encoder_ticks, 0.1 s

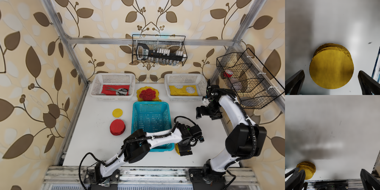R joints -6 97 85 -78 0 -1, 300 -332 151, -1 0 -100, -7 -100 0, 93. L joints -71 133 114 -56 3 14, 157 -188 57, 2 -27 -96, -100 -7 0, 92. Camera -99 76 900, 62 -1 -79, -1 -100 0
1983,3154,3019,1156,2050,2036,93,1241,3566,3349,1406,2087,2204,92

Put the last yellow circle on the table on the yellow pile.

1983,3154,3019,1156,2050,2036,93,1242,3566,3396,1361,2088,2205,93
